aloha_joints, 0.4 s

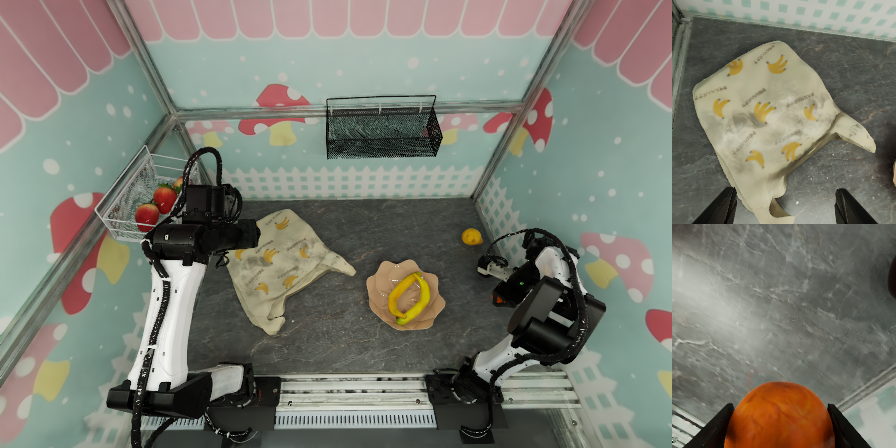R joints -37 95 70 -67 -4 -78, 231 -462 100, 1 8 -100, 65 -76 -5, 57. L joints -4 74 97 -73 3 -7, 299 275 345, 63 -10 -77, 0 -99 13, 62. Camera -128 43 903, 63 0 -77, -1 -100 -1
[-0.069, 1.286, 1.697, -1.279, 0.057, -0.123, 0.66, -0.651, 1.653, 1.225, -1.173, -0.078, -1.359, 0.60]

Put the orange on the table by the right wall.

[-0.258, 1.201, 1.482, -1.143, 0.075, -0.375, 0.67, -0.681, 1.775, 1.124, -0.939, 0.012, -1.492, 0.55]
